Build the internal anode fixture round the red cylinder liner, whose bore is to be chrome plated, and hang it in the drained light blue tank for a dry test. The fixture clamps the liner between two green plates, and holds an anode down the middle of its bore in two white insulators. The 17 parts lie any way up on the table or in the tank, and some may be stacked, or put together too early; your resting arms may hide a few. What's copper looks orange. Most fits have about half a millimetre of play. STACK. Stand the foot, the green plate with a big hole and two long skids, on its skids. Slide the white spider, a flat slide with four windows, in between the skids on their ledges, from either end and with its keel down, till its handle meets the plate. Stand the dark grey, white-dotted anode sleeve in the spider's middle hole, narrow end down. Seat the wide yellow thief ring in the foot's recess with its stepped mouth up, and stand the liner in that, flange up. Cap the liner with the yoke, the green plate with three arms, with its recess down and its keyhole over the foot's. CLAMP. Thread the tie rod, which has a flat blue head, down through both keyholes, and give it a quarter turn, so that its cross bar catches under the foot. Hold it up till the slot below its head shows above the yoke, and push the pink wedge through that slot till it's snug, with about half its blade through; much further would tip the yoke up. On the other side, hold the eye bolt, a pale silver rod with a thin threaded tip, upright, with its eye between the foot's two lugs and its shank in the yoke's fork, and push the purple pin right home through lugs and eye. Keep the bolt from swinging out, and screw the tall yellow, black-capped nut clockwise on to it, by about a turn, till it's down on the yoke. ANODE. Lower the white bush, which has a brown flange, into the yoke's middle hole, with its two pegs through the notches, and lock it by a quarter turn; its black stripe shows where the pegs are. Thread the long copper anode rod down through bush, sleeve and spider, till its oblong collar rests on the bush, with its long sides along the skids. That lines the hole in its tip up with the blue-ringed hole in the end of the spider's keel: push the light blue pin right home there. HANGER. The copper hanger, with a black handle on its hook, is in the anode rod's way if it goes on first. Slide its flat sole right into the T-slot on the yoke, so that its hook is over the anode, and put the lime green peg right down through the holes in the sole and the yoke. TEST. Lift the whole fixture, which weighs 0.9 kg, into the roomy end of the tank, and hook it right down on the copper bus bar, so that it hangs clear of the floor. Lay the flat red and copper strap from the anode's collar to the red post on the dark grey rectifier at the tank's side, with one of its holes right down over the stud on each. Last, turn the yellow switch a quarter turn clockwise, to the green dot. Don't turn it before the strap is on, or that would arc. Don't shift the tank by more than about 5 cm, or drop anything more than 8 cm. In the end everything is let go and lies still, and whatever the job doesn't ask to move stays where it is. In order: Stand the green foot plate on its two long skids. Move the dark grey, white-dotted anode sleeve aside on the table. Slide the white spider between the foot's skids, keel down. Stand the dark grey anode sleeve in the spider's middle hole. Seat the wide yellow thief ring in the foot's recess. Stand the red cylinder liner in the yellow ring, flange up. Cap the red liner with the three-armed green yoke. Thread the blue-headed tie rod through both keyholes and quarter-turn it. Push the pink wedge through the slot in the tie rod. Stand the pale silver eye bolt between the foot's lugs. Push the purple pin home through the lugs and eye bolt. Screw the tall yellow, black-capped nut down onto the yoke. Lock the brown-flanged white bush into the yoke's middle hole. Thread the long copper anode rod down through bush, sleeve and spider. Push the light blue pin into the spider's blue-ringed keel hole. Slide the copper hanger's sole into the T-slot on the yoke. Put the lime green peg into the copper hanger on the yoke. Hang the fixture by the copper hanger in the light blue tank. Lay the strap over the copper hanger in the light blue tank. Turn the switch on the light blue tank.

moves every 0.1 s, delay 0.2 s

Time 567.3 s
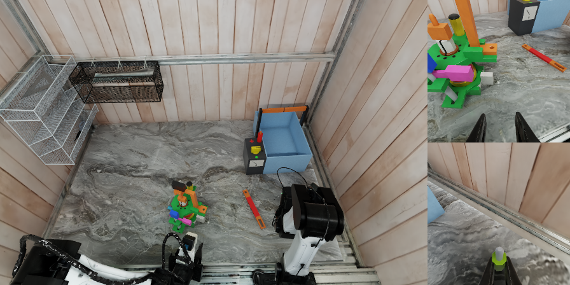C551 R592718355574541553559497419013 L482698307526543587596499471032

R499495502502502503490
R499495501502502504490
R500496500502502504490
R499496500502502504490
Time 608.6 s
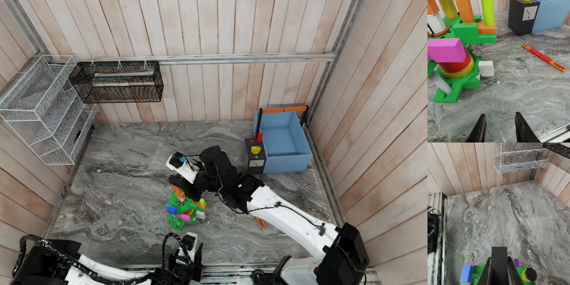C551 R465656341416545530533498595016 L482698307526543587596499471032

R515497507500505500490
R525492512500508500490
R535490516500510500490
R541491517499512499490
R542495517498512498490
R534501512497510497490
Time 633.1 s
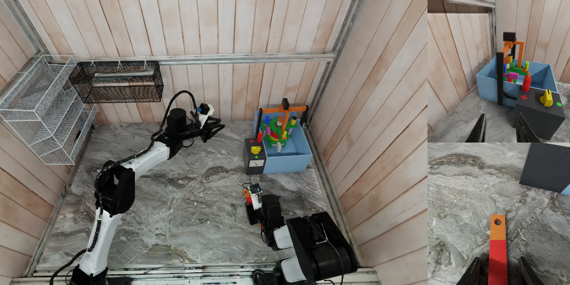C551 R532723354474562574594498534045 L504670415590512541541500409032

hold
hold
hold
hold
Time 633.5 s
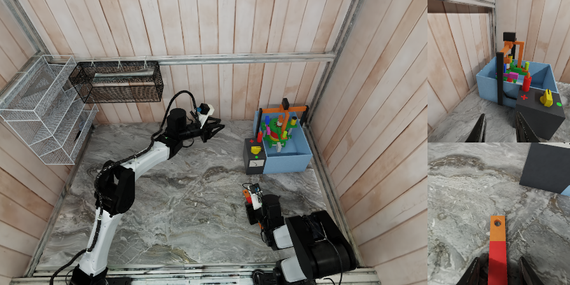C551 R532723355474561575594498534045 L504670415590512541541500409032

hold
R499501499499500500460
R499501499499500500460
R500501499499500500476
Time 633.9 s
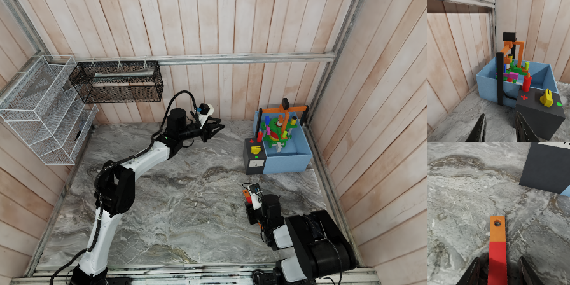C551 R532723355474561575594498534035 L504670415590512541541500409032

R500501499499500500482
R500501499499500500482
R500501499499500500482
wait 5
R500499499
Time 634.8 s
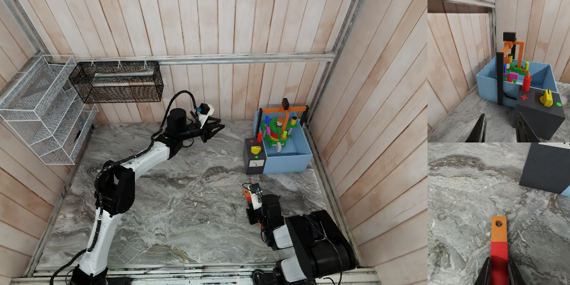C551 R532723355474561575594498534020 L504670415590512541541500409032

R500498499
R500496499
R500495500
R500493501
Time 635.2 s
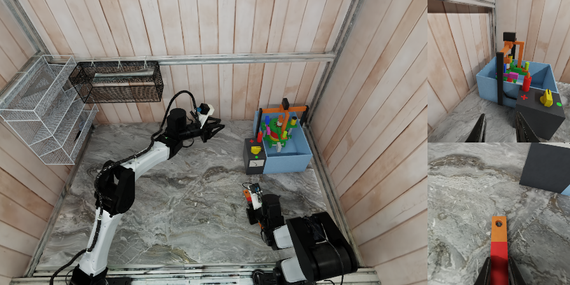C551 R532723354474562574594498534020 L504670415590512541541500409032

R500492503
R499490504
R499489505
R499487506504500500490
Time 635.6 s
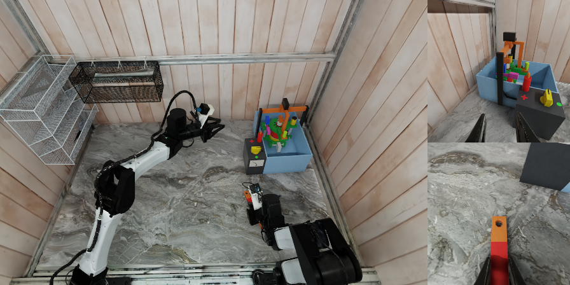C551 R533723353474564573594498535020 L504670415590512541541500409032

R499485507504500500490
R499483509505500501490
R498482510506500501490
R498481511506500501490
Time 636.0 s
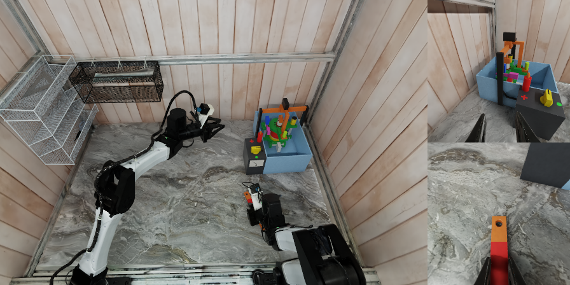C551 R533722352475565571594499535020 L504670415590512541541500409032

R498481511506500501490
R498478512506500501490
R498477513506500501490
R498475513506500501490
